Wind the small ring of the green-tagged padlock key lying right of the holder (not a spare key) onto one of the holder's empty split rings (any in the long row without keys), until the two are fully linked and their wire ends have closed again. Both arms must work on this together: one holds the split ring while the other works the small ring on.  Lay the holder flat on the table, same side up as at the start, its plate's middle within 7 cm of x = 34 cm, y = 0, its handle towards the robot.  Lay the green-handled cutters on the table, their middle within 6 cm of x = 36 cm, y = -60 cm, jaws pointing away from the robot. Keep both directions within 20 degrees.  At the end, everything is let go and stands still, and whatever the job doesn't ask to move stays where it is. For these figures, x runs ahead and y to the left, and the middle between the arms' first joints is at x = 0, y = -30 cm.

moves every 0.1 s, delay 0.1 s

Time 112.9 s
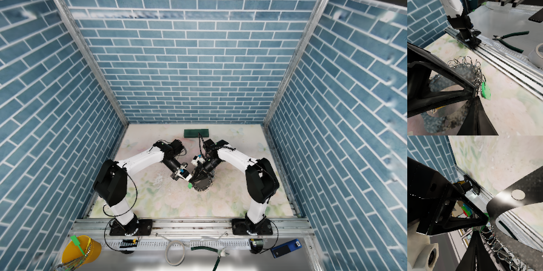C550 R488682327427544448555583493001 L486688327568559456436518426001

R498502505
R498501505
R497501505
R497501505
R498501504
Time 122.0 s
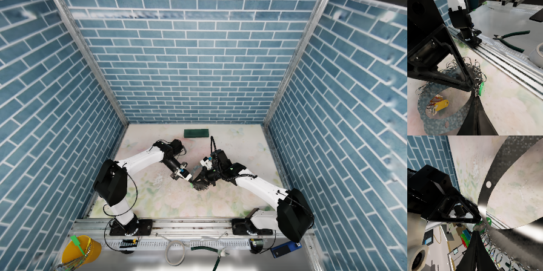C550 R490683327416554492554584493001 L486688327568559456436518425001

hold
hold
hold
hold
hold
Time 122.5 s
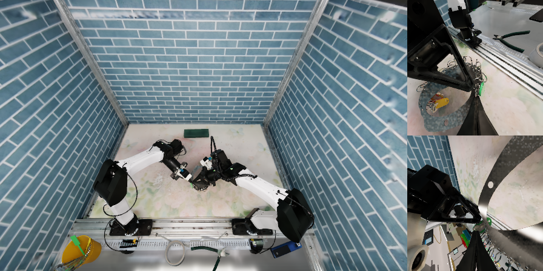C550 R490683327416554492554584493001 L486688327568559456436518425001

hold
hold
hold
hold
hold
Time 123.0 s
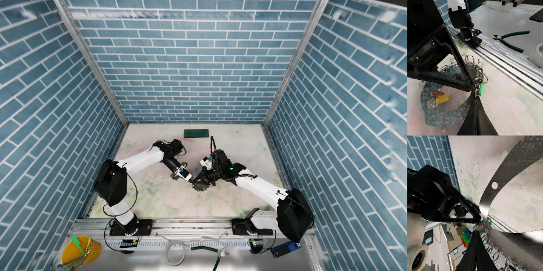C550 R490683327416554492554584493001 L486688327568559456436518425001

hold
hold
hold
hold
hold
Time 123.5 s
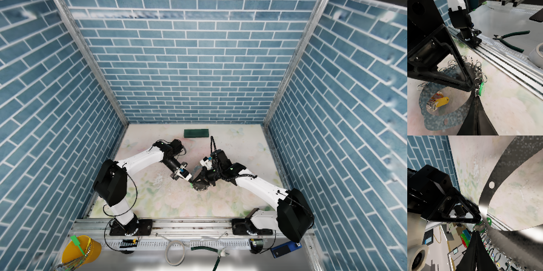C550 R490683327416554492554584493001 L486688327568559456436518425001

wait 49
R500500501
hold
R500500502
R500500503
R501500504
R501500505
R501500504
R501500504
R501500504
R501500504
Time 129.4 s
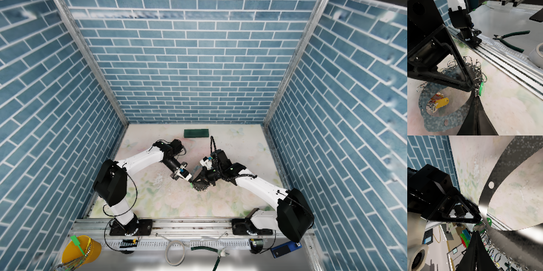C550 R490683327416553492554584494001 L486688327568559456436518425001

R500500504
R500500504
R500500504
R500500504
R500500504
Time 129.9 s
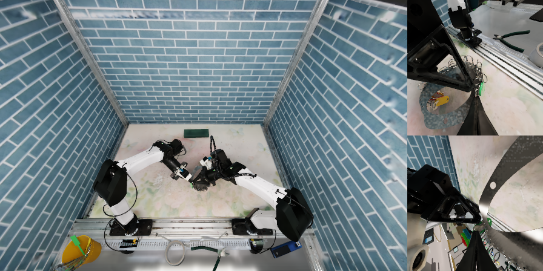C550 R490683327416553491554584493001 L486688328568559456436518425001

R500500503
R500500503
R500500503
R500500503
R500500503
R500500503
R500500503
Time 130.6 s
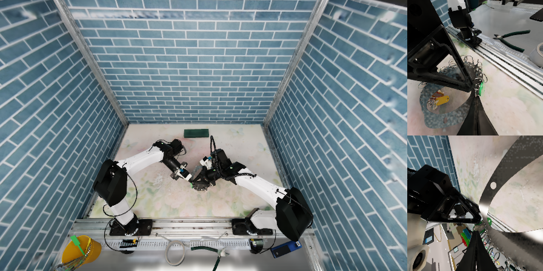C550 R490683327416553491554584493001 L486688328568559457436518425001

R500500503
R500499503
R500500503
R500500503
R500499503
R500500503
R500499503
R500499504
R500499505
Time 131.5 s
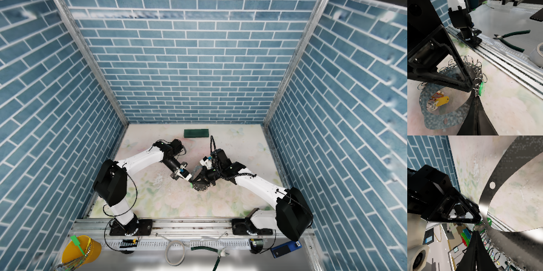C550 R490683327416553491554584493001 L486688328568559457436518425001

R500499505
R500499506
R499499506
R499499506
R500498506
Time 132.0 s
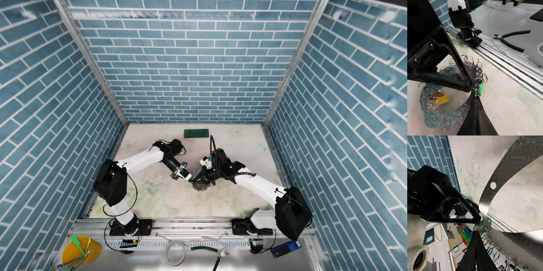C550 R490683327416553490554584492001 L486688328568559457437518425001

R500499505
R500499505
R500499505
R500499505
R500499505
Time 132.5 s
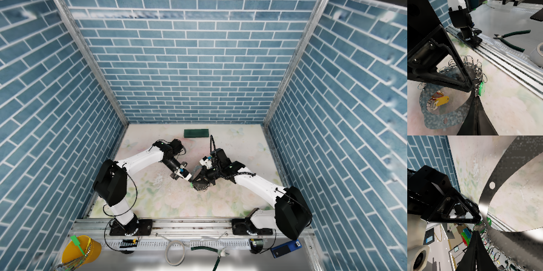C550 R490683327416553490554584492001 L486688328568559457437518425001

R500498505
R500499505
R500499505
R500499505
R500499505
R500499505
R500499505
R500499505
R500499505
R500499505
R500499506
R500498507
R500498507
R500498508
R500498509503502500499
R500498509503502500499
R499498509503502500499
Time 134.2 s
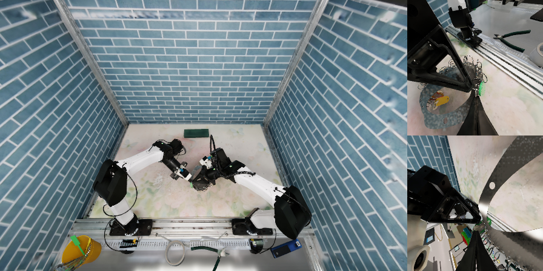C550 R490683328416553489554583492001 L486688328568559457437518425001

R499498509503502500499
R500498509503502501499
R500498509503502501499
R500498509504502501499
R499498508504502501499
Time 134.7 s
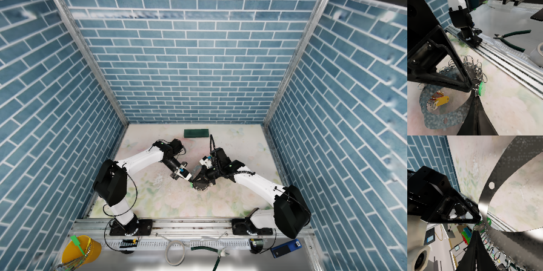C550 R490683328416553488554583491001 L486688328568559457437519425001

R499498508504502500499
R499498508504502500499
R499498508504502501499
R499498508504502500499
R499498508504502500499
R499498508504502500499
R499498508504502501499
R500498504504502501499
R500499500504502500499
R500499498504502500499
R500499498504502500499
R499499498503502501499
R498499499500498500499
R497499500496494500499
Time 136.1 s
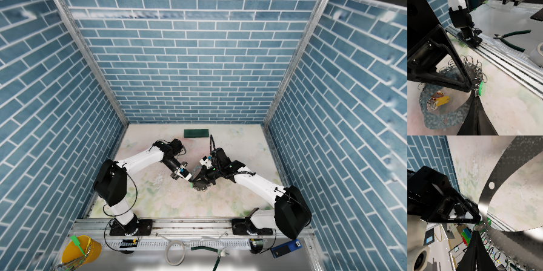C550 R490683328417554489555583492001 L486688328568559457437519425001

R496499501493491499499
R496499503491489499499
R496499504493489500499 L502499500
R496499504494488501499 L503498500
R497498503498492502499 L503498499
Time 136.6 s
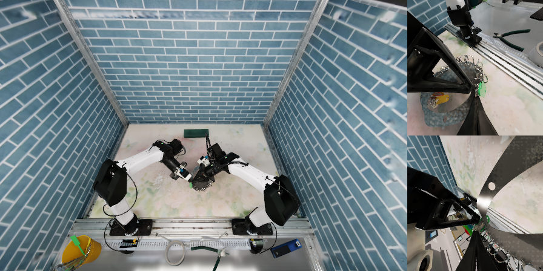C550 R489684328421555471560579486001 L485689328567561457436517425001

R497497503501495503499 L503497499
R498496503504497504499 L504497498499501497499
R498496502503498503499 L504497498499501497499
R498496502502499503499 L504497498499501497499
R498496503502500503499 L504497499499501497499
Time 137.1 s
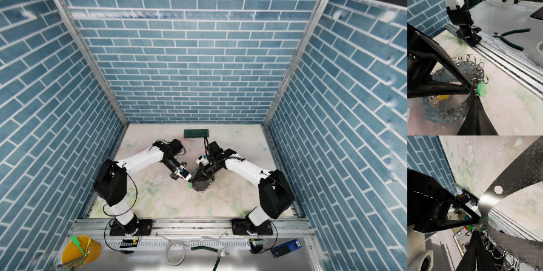C550 R489684328422554468560579488001 L485689328567561457436517425001

R497496503502500503499 L503497499499501497499
R497496503502500503499 L503497499
R497496503502500503499 L503497499
R497496503502500503499 L503497499
R497496503502500503499 L503497499
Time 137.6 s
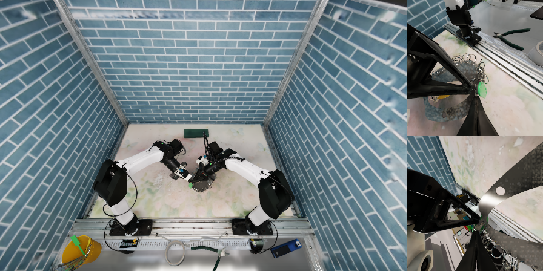C550 R489684328422554468560579488001 L485689328567561457436517425001

R497496503502500503499 L503497499
R497496503502500503499 L503497499
R497496503502500503499 L503497499
R497496503502500503499 L503497499
R497496503502500503499 L503497499
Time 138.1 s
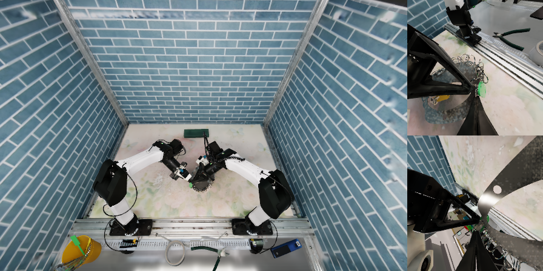C550 R489684328422554468560579488001 L485689328567561457436517425001

R497496503502500503499 L503497499
R497496503502500503499 L503497499
R497496503502500503499 L503497499
R497496503502500503499 L503497499
R497496503502500503499 L503497499
R497497503502500503499 L503497499
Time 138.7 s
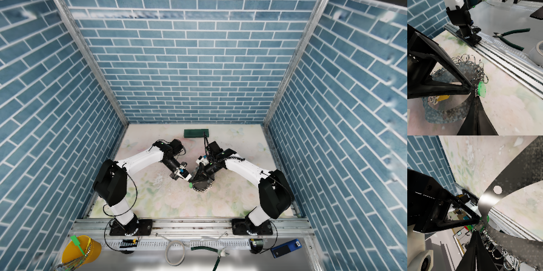C550 R489684328422554468560579488001 L485689328567561457436517425001

R497496503502500503499 L503497499
R497496503502500503499 L503497499
R497496503502500503499 L503497499
R497496503502500503499 L503497499
R497496503502500503499 L503497499
R497495503502500503499 L503497499
R497494503502500503499 L503497499
R497493503502500503499 L503497499
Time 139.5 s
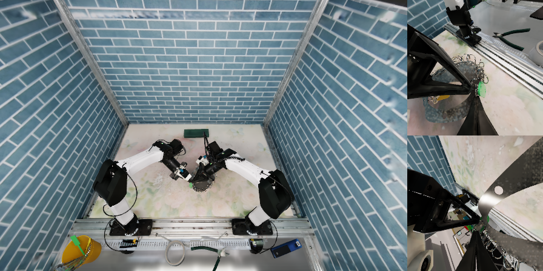C550 R489684328422554468560579488001 L485689328567561457436517425001

R497493503502500503499 L503497499
R497493503502500503499 L503497499
R497493503502500503499 L503497500
R497493503502500503499 L503497500
R497493504502500503499 L503497500
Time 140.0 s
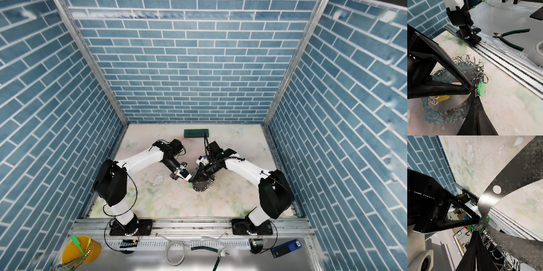C550 R489684328422554468560579488001 L485689328567560457436517425001

R497493504502500503499 L503497500
R497493504502500503499 L503498500
R497494504502500503499 L503498500
R497494504503500503499 L502498500
R497494504503500503499 L502498500
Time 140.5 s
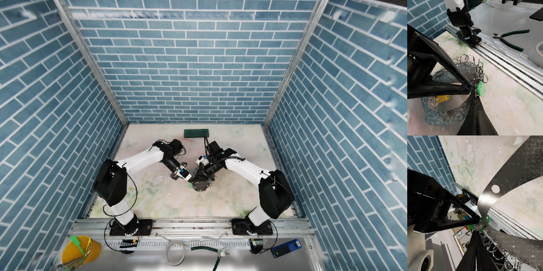C550 R489684328423554467560579488001 L485688328567560457436517425001

R497494504503500503499 L502498500
R497494504503500503499 L502498500
R497494504503500503499 L502498500
R497494504503500503499 L502498500
R497494504503500503499 L502498500
R497494504503500503499 L502498500
R496495503503500503499 L502498500
R495495502503500503499 L502498500
R495495502503500503499 L502498500
R494496501503500503499 L502498500
R494497500503500503499 L502498500
R493497500503500503499 L502498500
R493497500503500503499 L502498500
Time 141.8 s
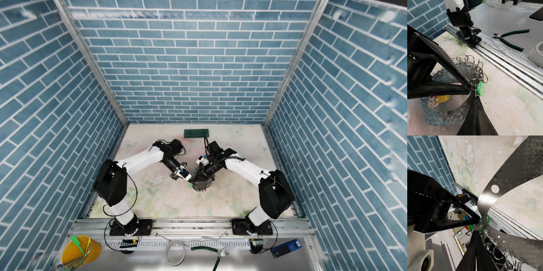C550 R489684328423554467560579487001 L485688328567560457436518425001

R493497500503500504499 L502498500
R493497500503499504499 L503498501
R494497500504499504499 L503498501
R494497500504499504499 L503498501
R494497500504499504499 L503498501
R494497500504499504499 L503498501
R494497500504499504499 L503498501
R494497500504499504499 L503498501
R494497501504499504499 L503498501
R494497500504499504499 L503498501
R494497500504499504499 L503498501
R494497500504499504499 L503498501
R494497500504499504499 L504498501
R494497501504499504499 L504498502
R494497500504499504499 L505498502
R494497500504499504499 L506498503
R494497500504499504499 L506498503
R494497500504499504499 L507498504
R494497501504499504499 L507498504
R494497500504499504499 L507498504
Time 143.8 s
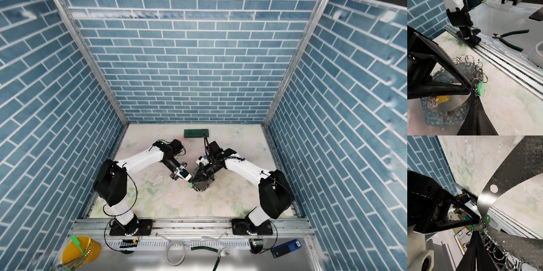C550 R489684328423554467561578487001 L485689327567560456436517425001

R493497500504499504499 L507498503
R493497500503499504499 L507498503
R494497500503499504499 L507498503
R494497500503499504499 L507498503
R493497500503499504499 L507498503
R493497500503499504499 L507498503
R494497500503499504499 L507498503
R494497500503499504499 L507498503
R493497500503499504499 L507498503
R493497500503499504499 L507498503
R494497500503499504499 L507498503
R493497499503499504499 L508498504
R492497499503499504499 L508498505
R492497498503499504499 L509498506
R491497497503499504499 L510498507
R491496497504499505499 L510497507
R491496497504498505499 L510497506502500497499
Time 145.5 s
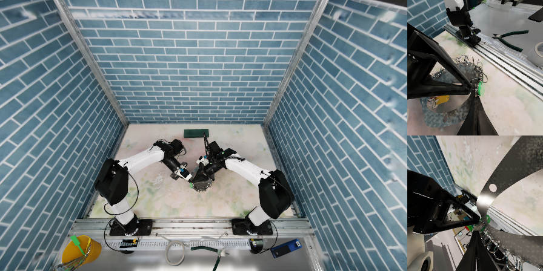C550 R489685328423555468562577486001 L485689328566560455436515425001

R491495498504498506499 L509496506502500497499
R491495498504498506499 L509496507502500497499
R491495498504498506499 L509496507502500497499
R491495498504498506499 L509496506502500497499
R491495498504498506499 L509496507502500497499
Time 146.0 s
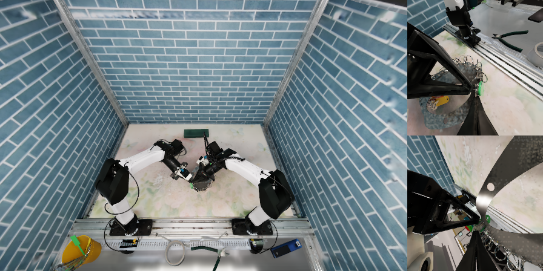C550 R489685328423555468562577485001 L485689328566560455436515425001

R491495498504498506499 L509496507502500497499
R491495498504498506499 L509496506502500497499
R491495497504498506499 L509495507502500497499
R491495497504498506499 L509496507502500497499
R491495497504498506499 L509496507502500497499
R491495498504498506499 L509496507503500497499
R491495498504498506499 L509496507503500497499
R491495498504498505499 L509496507503500497499
R491495498504498506499 L509496507503500497499
R491494498504498506499 L509496507503500497499
R494496499505500505499 L507496505503500497499
R496497499505501504499 L505496503503500496499
R499498500506503504499 L503496501503500497499
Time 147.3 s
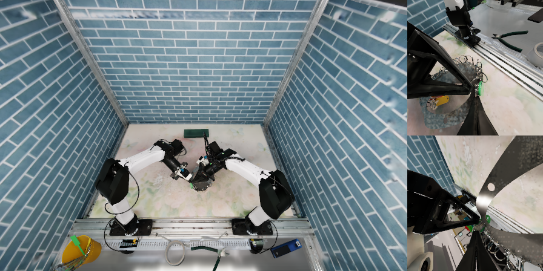C550 R489685328423555469561578485001 L485689327566560455435515425001

R500499500506503503499 L501496500502499497499
R500499500508506504499 L501496500502499497499
R499499501510508505499 L500496501502499497499
R498498502511510505499 L499495501
R498499503511510504499 L498495501
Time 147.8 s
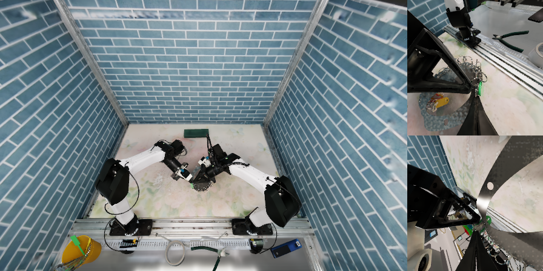C550 R490685327419554478557581488001 L486689327567558455435516425001

R497500504510510504499 L498496502
R496501504510510504499 L498497502
R496502505510510504499 L498497502
R497503506509510503499 L499497503
R497503507507509502499 L499498504
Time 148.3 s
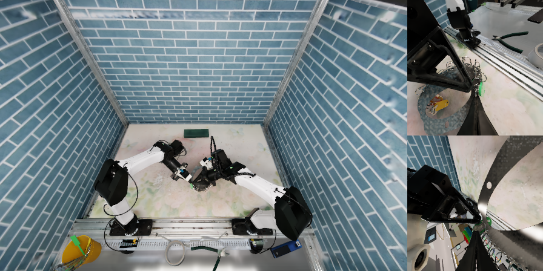C550 R490684327414551490552585491001 L486688327568558455436517425001

R498504507505507500499 L500499503
R498505506504505499499 L501500502
R499505505503505499499
R499505504503504499499
R499505504504504499499
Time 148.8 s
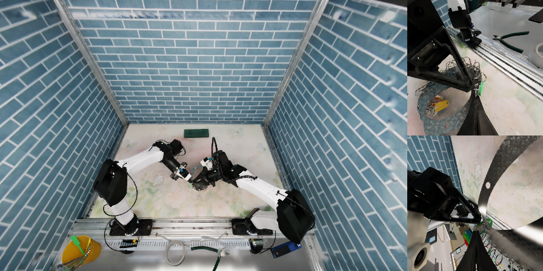C550 R490684327414550493550586490001 L485688327568558456436518425001

R499505504504504499499 L502499501
R499505504504504499499 L502500501
R499505504504504499499 L502499501
R499505504504504499499 L502499501
R499505504504504499499 L502499501
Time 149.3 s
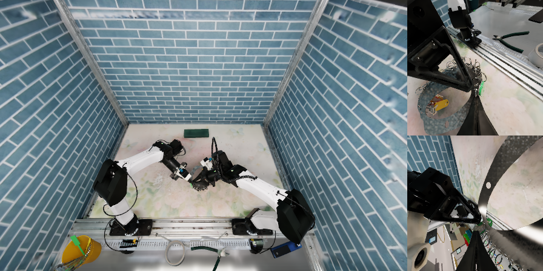C550 R490684327414550493550586490001 L485688327568558456436517425001

R499505504504504499499 L502499501
R499505504504503499499 L502499501
R499505504504503499499 L502499501
R499505504504503499499 L502499501
R499505504504503499499 L502499501
R499505504504503499499 L502501501
R499505504504503499499 L502502501
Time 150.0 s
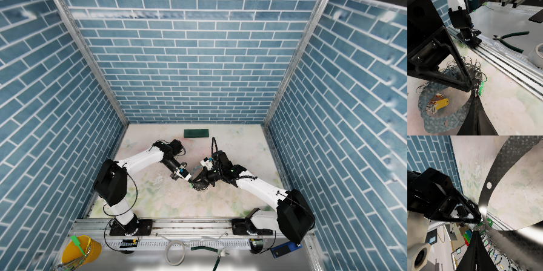C550 R490684327414550493550586490001 L485688327568558456437518425001

R499505504504503499499 L502503501
R499505504504503499499 L502504501
R499505504504503499499 L502505501
R499504504504503499499 L502505500
R499504503504503499499 L501505500
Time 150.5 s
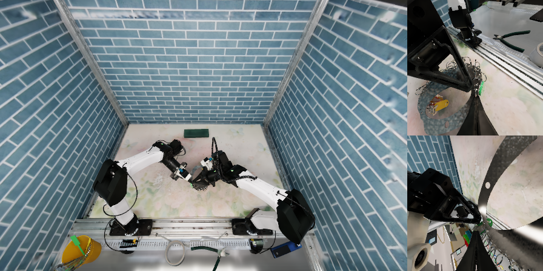C550 R490684327414551494551585490001 L486689328569558457437519425001

R499503503504503499499 L501504500
R499503503504502500499 L501504500
R499503503504502500499 L501504500
R499503503504502500499 L501504500
R499503503503502500499 L501504500
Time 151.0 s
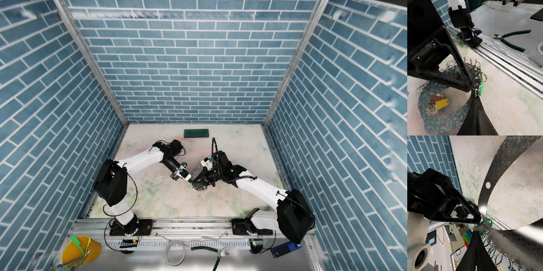C550 R490684327414551494551585490001 L486689328569558457437519425001

R498503503504502500499 L501504500
R498503503504502500499 L501504500
R499503503504502500499 L501504500
R499503503504502500499 L501503500
R498503503504502500499 L501504500
R498503503503502500499 L501504499
R499503503503502500499 L501504500
R498503503504502500499 L501503500
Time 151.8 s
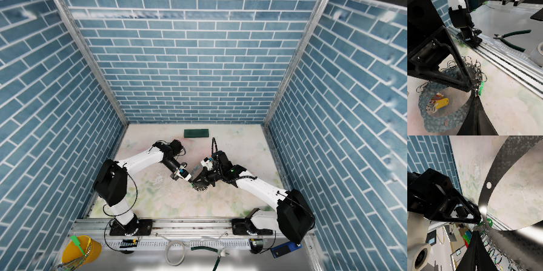C550 R490684327414551494551585490001 L486689328569558457437519425001

R498503503504502500499 L501503500
R498502503504502500499 L501504499
R498502503504502500499 L501503500
R499503503504502500499 L501503500
R499503503503502500499 L501503500
